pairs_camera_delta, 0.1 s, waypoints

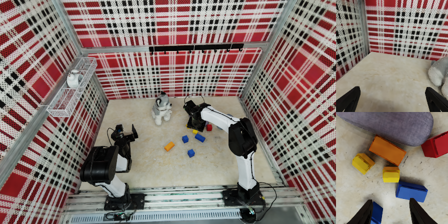R 183 107 953, 11 46 88, 92 29 -27, 50. L -263 97 885, -20 -72 67, 98 -20 7, 95. Camera 881, -2 -65 -76

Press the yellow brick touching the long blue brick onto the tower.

R: position x=+4 y=-4 z=-1 rotation rx=-2.0 ry=+1.3 rz=+2.2 grip=-1
